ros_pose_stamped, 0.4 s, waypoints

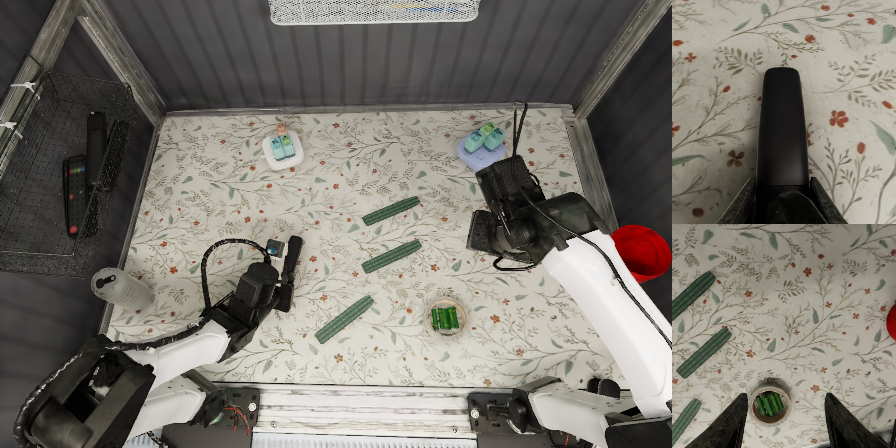R 284 -241 193, 33 -9 -94, -26 -96 0, 55. L 272 177 17, 68 -19 -71, -27 -96 0, 35. Camera -1 -3 868, 42 7 -90, 2 -100 -6
right_pose: {position: {x: 0.2841, y: -0.2410, z: 0.1928}, orientation: {x: 0.976, y: -0.130, z: 0.174, w: 0.025}}
right_gripper: {position: 0.0548}
left_pose: {position: {x: 0.2723, y: 0.1766, z: 0.0173}, orientation: {x: 0.915, y: -0.128, z: 0.380, w: 0.051}}
left_gripper: {position: 0.0354}

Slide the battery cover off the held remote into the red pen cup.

right_pose: {position: {x: 0.2686, y: -0.2163, z: 0.1928}, orientation: {x: 0.971, y: -0.003, z: 0.230, w: -0.057}}
right_gripper: {position: 0.0554}
left_pose: {position: {x: 0.2724, y: 0.1716, z: 0.0373}, orientation: {x: 0.903, y: -0.183, z: 0.381, w: 0.078}}
left_gripper: {position: 0.0000}
